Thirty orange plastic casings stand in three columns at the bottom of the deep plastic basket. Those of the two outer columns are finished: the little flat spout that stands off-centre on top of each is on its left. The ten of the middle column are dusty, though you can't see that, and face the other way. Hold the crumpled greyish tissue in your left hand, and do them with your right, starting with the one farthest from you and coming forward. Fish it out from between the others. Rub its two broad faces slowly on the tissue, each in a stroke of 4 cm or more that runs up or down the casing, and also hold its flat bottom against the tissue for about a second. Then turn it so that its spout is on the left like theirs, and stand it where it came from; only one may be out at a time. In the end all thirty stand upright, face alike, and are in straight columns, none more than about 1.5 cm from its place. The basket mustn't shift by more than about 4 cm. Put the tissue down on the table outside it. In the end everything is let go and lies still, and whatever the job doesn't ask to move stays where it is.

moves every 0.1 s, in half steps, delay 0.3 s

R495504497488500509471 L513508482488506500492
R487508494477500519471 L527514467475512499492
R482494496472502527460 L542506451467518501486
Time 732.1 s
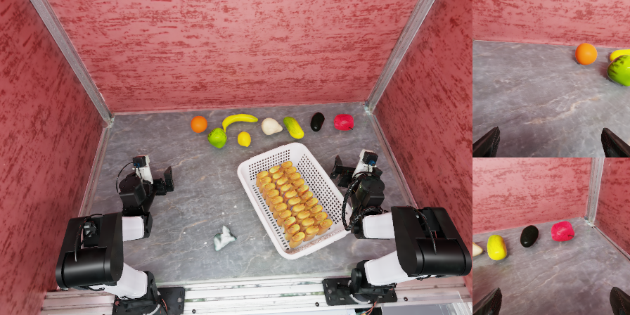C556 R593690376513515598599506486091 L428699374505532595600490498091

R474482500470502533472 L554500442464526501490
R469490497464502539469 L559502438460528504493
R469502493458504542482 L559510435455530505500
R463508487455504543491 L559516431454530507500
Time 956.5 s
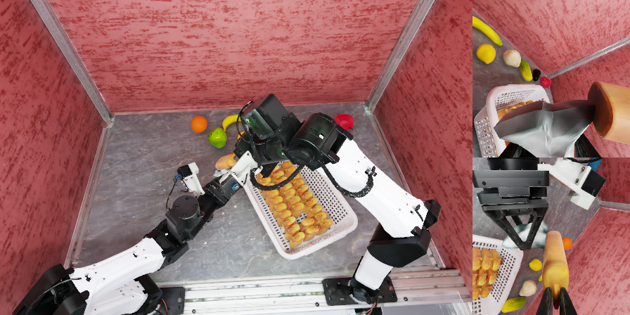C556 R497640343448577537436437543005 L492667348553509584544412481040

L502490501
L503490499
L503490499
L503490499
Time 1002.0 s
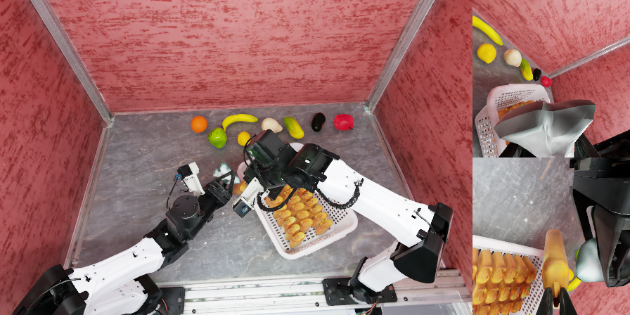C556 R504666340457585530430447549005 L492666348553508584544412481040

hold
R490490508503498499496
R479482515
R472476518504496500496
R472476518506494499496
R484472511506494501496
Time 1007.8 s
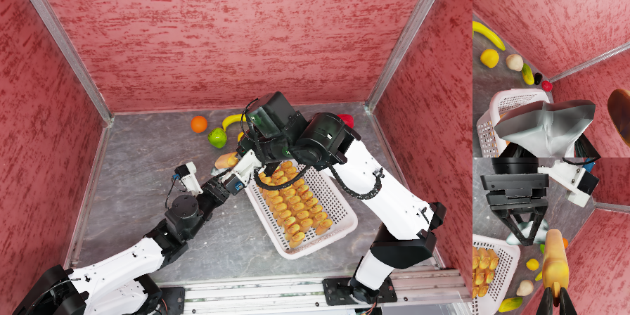C556 R497638343447577536435436542005 L491666349550507586544412482040

R498514511 L508502495
R495516511 L505502496
R495516511
R498516511
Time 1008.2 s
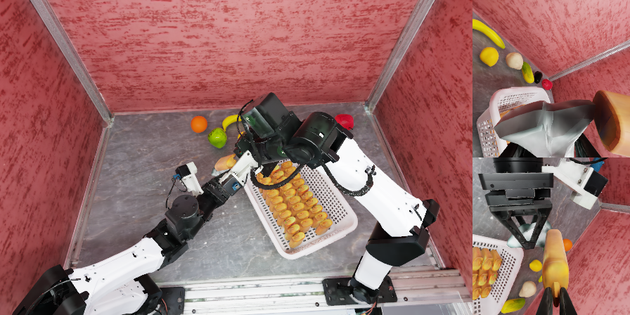C556 R497639343448577536435437542005 L492666348552508585544412482040

R498516511
R499516509
R499516509
R500514507
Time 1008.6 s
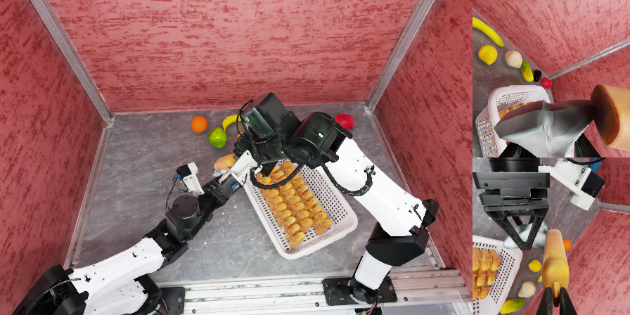C556 R496639343447577536435436542005 L492666348552508585544412481040

R500508507
R500504504 L500492500
R501502503 L500492500
L500492500
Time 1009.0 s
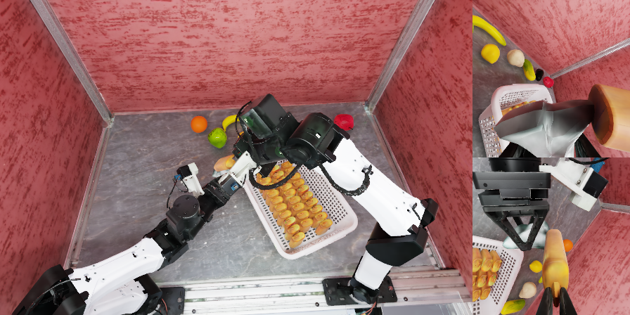C556 R496641343448578536435437542005 L492668348552510585545413483040

L500492500
L500492500
L502492501
L502492501
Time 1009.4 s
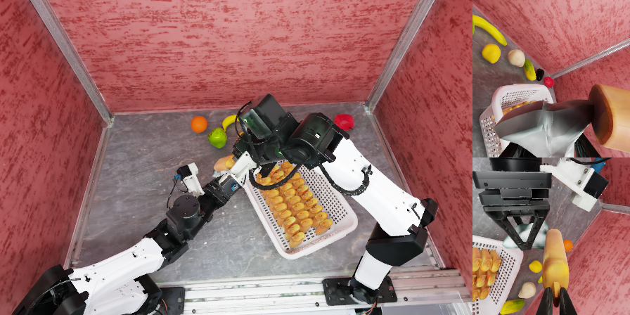C556 R496641344448578536434437541005 L492668348552510585545413483040

L502492501
L502492501
L502492501
L503492499
R517488496 L503492499
R532472489499502502496 L503494499
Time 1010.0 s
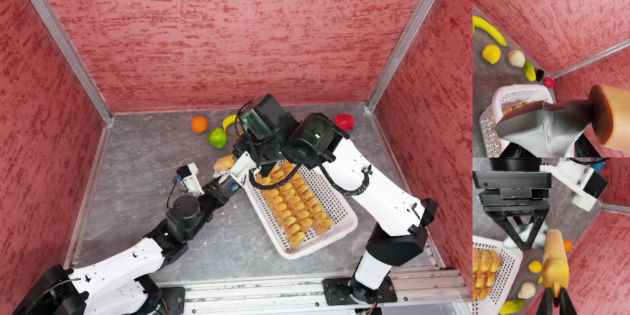C556 R496640344448577536434437541005 L491668348552510585545413483040

R560476475492514502496 L503494499
R585482465485524502496 L503494499
R593490459480526502496
R595506455478530498496 L493520500487498511490
R591524450477528495496 L482530503478496521490
R590534449475530494496 L478538501469494528490
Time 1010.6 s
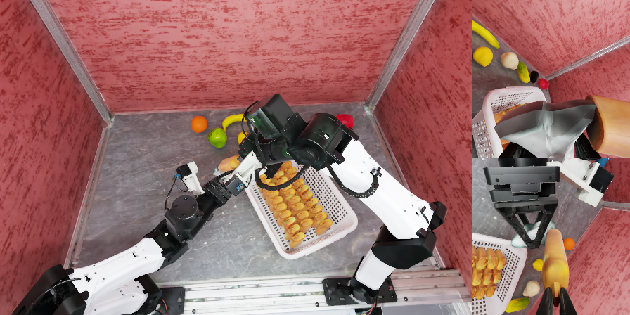C556 R503639342449578536438437547005 L493664348555505584542412477040

R567516464482524498496 L481542500473496525490
R566510465484526500496 L477560500468496530490
R570518463482528498496 L474568500463496534490
R584532455479530496496 L472564497459494536490
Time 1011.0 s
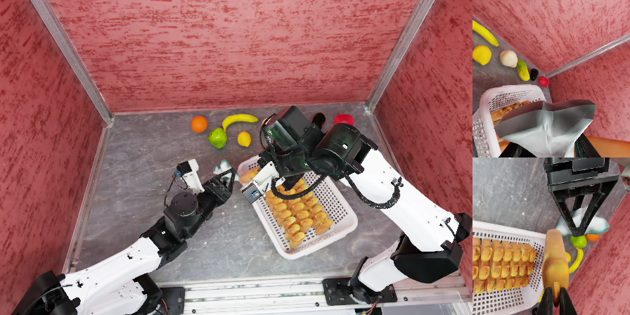C556 R514646336457584533441447561005 L493662347554510583546413481040

R567514464484524500496 L475554494468496530490
R565512463486526501496 L473560490465496530490
R566516461484528500496 L469568490461496533490
R579532455479532496496 L466564491460494534490
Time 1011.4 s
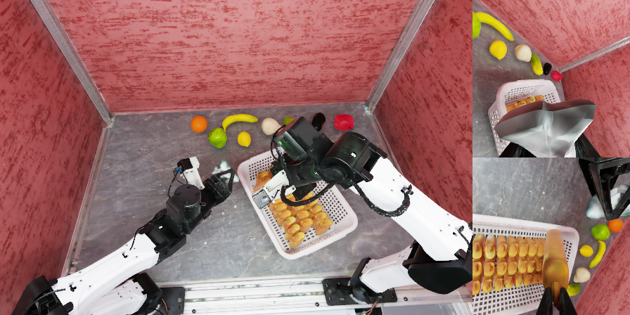C556 R523653332464589529447455572005 L492665348552524582555417490040

R564516464485526498496 L469558493466494529490
R563516461485526498496 L469570490462496531490
R566522458484526495496 L465576488459496533490
R580534453481530493496 L465572488457496535490
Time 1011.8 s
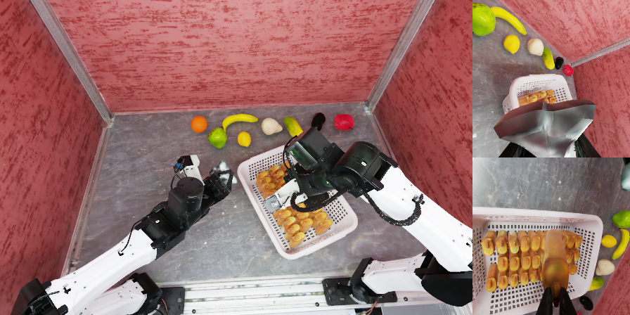C556 R532659328470592526455462581005 L490667348549536579562421498040

R565520460486524496496 L469562486463496529490
R565518460486526496496 L466566484462494531490
R566524458484528495496 L460572480460494532490
R576534453481532493496 L458572481456494534490
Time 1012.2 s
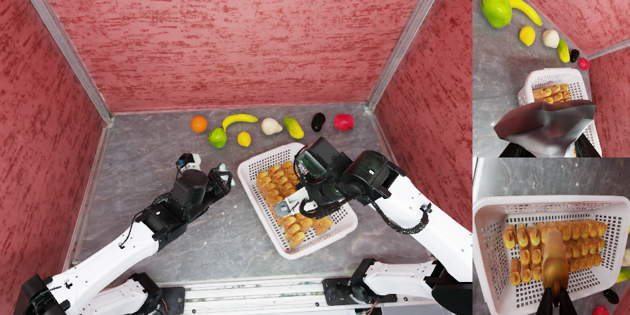C556 R540665324477595522463470588005 L489671348546550573569428506040

R574534452480540495496 L454578479449494537490
R568528455480546497496 L452584475444494538490
R547514465479582508496 L448592470440494541490
R528500473476614516496 L444596466436494543490
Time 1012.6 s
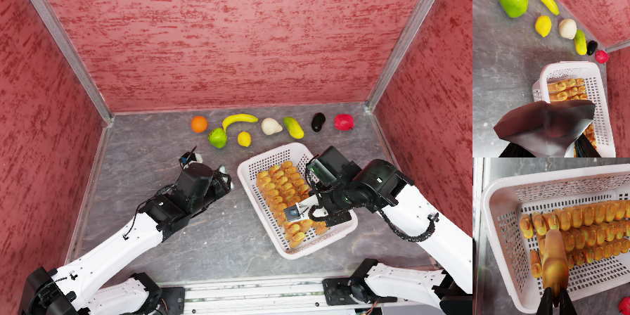C556 R550671320483597518475478594005 L487676348540564566576436516040

R515492479476638523496 L442598460434494542490
R511490481474652527496 L440596456433494541490
R511490481473660528496 L437596450431492540490
R513490482473664528496 L436594447429492539490
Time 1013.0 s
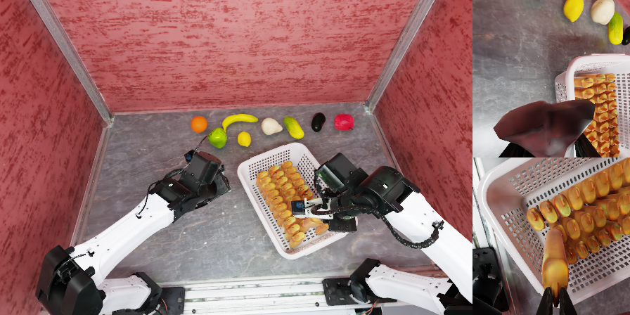C556 R554674318486598516518486597005 L485685349529581550583453529040

R513490482473666528496 L440592449432492538490
R511490481472666527496 L440592452433492536490
R511490481473666528496 L445596452442492533490
R510490483473660528496 L449596453450494528490
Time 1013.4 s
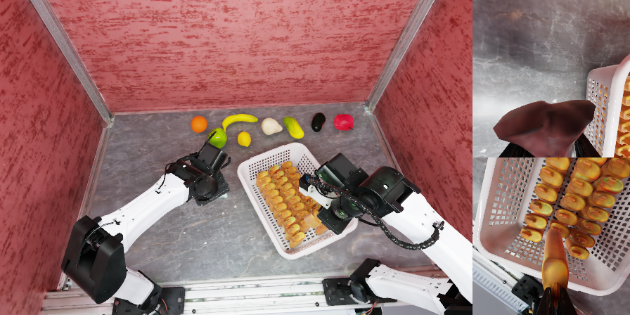C556 R554674318486598516581502558005 L481697348517594528588473540040

R510490483479622522496 L454570453463494522490
R510490483479620522496 L457564452469494521490
R510490483480616521496 L455560451472494518490
R510490483482604517496 L456562450472494518490
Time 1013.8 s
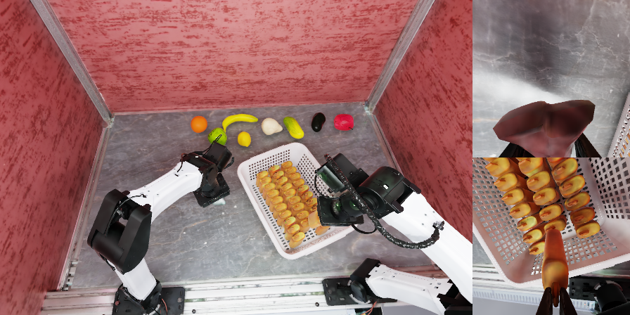C556 R555674318486598516598516488005 L479710348509599512589487544040

R510490483480616521496 L456548450474494519490
R512490484479632522496 L459532456478494517490
R508500486482604517496 L460522459478494517490
R507510488487568511496 L459522456478494517490
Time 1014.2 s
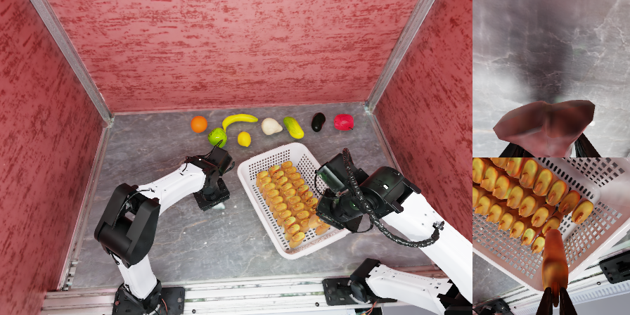C556 R555674317485598516577521440005 L479715347507599509589489544040

R506514490491536504496 L458522453477494519490
R505506491496520502496 L458522453477494519490
R504504493497512501496 L459520456478494517490
R505506491496508500496 L464514459481496516490
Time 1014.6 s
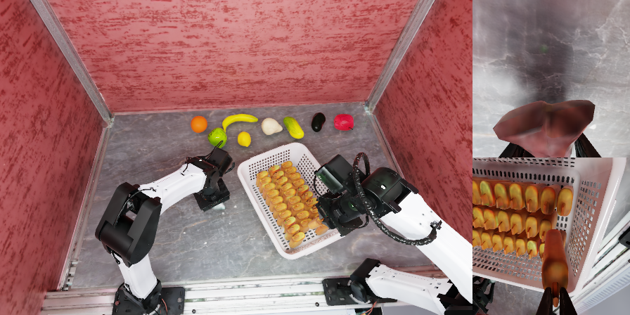C556 R555677317486598514546519413005 L479716347508599509589489544040

R506508490495504497496 L472506469485496512490
R506510490495504497496 L481502477490498508490
R506508490495504497496 L486500484494498506490
R506502490 L492500490
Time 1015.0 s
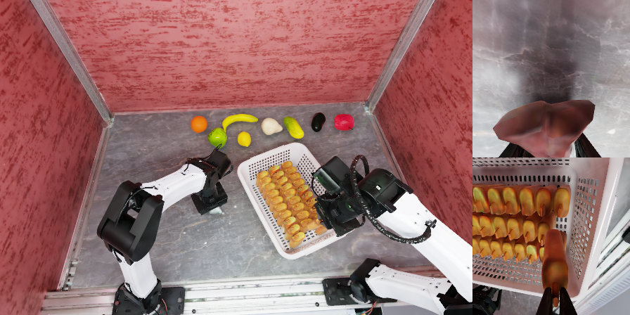C556 R555679317487598513543517411005 L475718344503600503589496546040

R506496490 L497498498
R507494488
R508492486
R508492486 L502498504
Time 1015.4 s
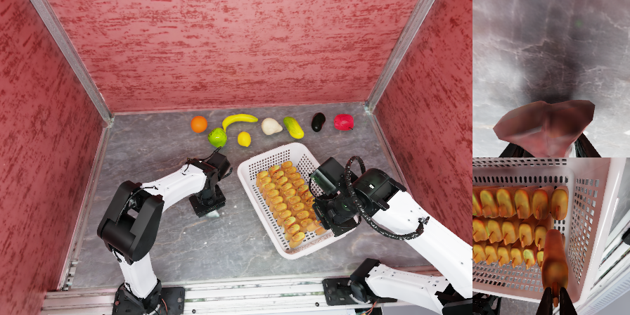C556 R554681318488599512543516411005 L474718341500600499589500546040

R508492486 L502498504
R506492490 L502498504
R507494493 L502498504
R504496498 L502498504
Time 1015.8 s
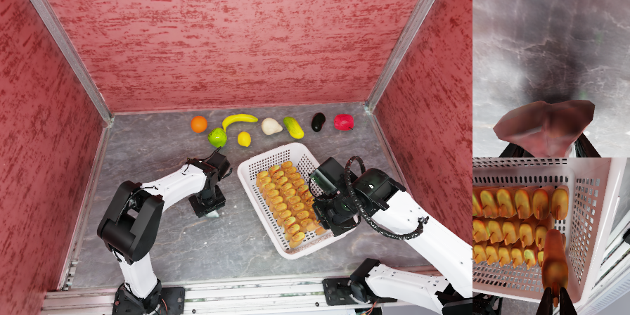C556 R554681317488599512542516411005 L473718341500600499589501546040

R500496500 L502498504
L503498502
R499496502 L503498502
R498496503
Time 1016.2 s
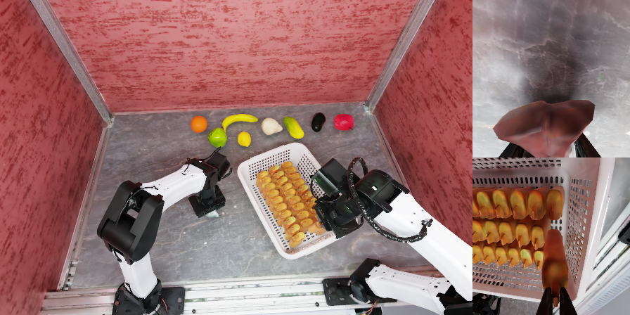C556 R555680316489599511542515410005 L473718341500600499589501546040

R498496503 L502498504
R498498503
hold
hold
hold
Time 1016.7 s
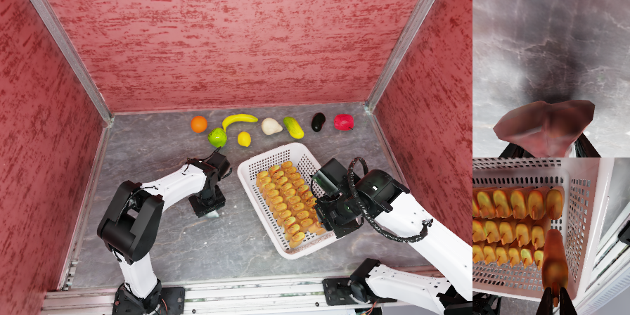C556 R555680316488599512542515410005 L473718341500600499589501546040

R496512502495498497496
R494522506489498491496
R492536509482498487496
R491542511479498485496
R491548511484500488496
R489550510491500492496
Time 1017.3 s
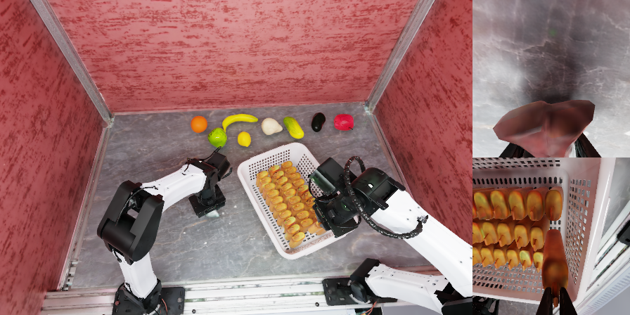C556 R555683317493600506542509410005 L474718342500600500589500546040

R494556506497502493496
R497562501499504494496
R500550500499504494496
R499544502500504496496
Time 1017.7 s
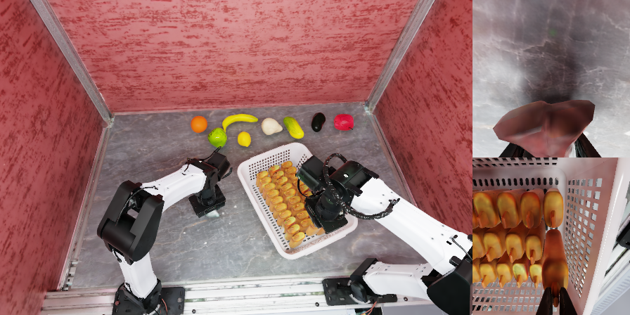C556 R553689319498600500542501409005 L474718342500600500589500546040

R501538503501504494496
R504540498500504493496
R507536497500504493496
R509532496500504493496
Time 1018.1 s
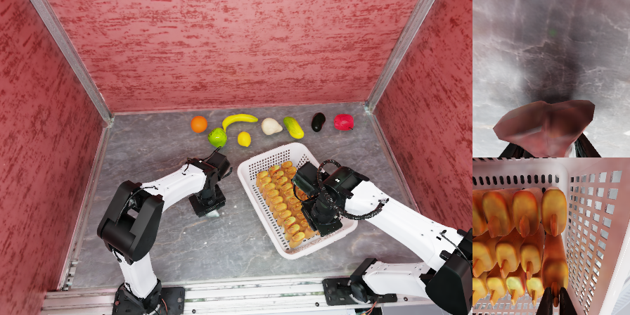C556 R552695319498600500541500409005 L474718342500600500589500546040

R511530497500502493496
R512530496500502493496
R508524498499500494496
R507516500500500496496
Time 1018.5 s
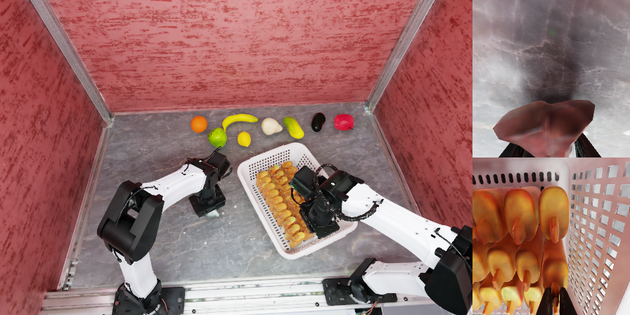C556 R552699319499600500540500408005 L474718342500600500589500546040

R506512501
R508512498
R509512496499500494496
R509512496499500494496
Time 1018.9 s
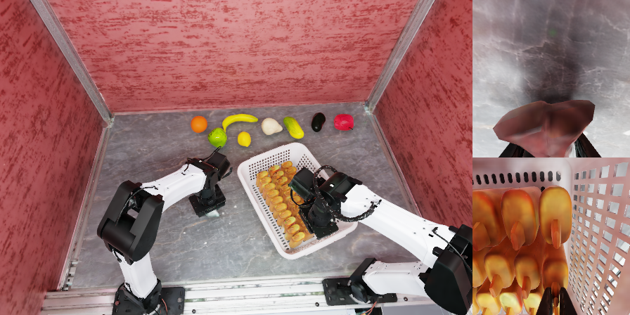C556 R551700319498600500540501408005 L474718342500600500589500547040

R510512495499500494496
R509512496499500494496
R509508496
R504504500
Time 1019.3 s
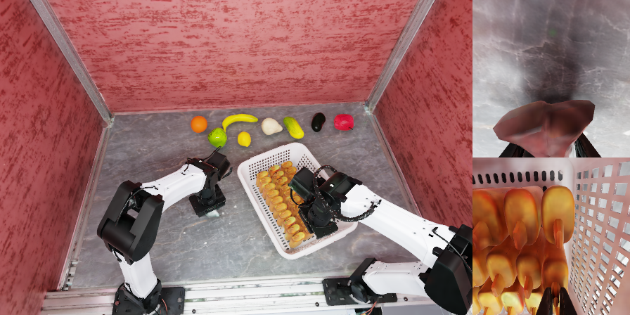C556 R552700319499600501540501408005 L474718342500600500589500547040

R503502499
hold
hold
hold
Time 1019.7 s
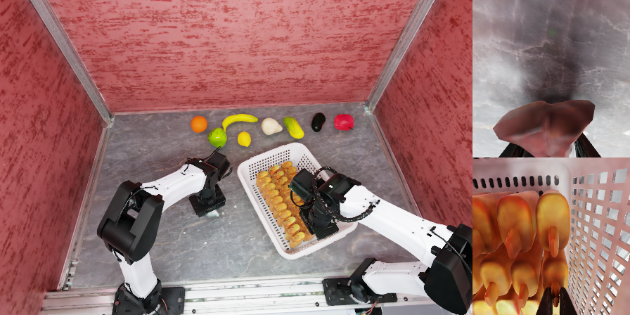C556 R553701319500600500540500408005 L474718342500600500589500547040

hold
L500504500
L502508501
L500514500
L499518497
R500500500500500500515 L499518494497500501532
R500500500500500500515 L496518491496500502532
R498500499500500500511 L493518489493500503521
